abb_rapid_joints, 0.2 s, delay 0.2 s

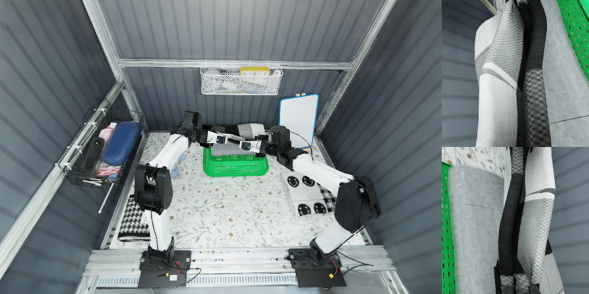R joints 23 96 72 -2 -19 -67, 441 -50 231, 64 64 -41, 63 -14 77, 9. L joints -13 110 98 -30 40 90, 477 84 230, 41 -76 -51, -66 15 -74, 11. Camera -131 90 864, 65 -1 -76, -1 -100 1
T_ROB_R: MoveAbsJ [23.3,96.4,72.4,-1.7,-18.7,-67.1], vmax, fine, tool0;
T_ROB_R: g_MoveTo 8.9;
T_ROB_L: MoveAbsJ [-13.3,109.9,97.7,-30.0,39.9,90.5], vmax, fine, tool0;
T_ROB_L: g_MoveTo 10.7;

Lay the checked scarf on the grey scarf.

T_ROB_R: MoveAbsJ [23.4,95.1,65.9,5.7,-19.5,-64.8], vmax, fine, tool0;
T_ROB_R: g_MoveTo 0.0;
T_ROB_L: MoveAbsJ [-14.1,106.6,90.4,-23.4,37.7,94.9], vmax, fine, tool0;
T_ROB_L: g_MoveTo 0.0;
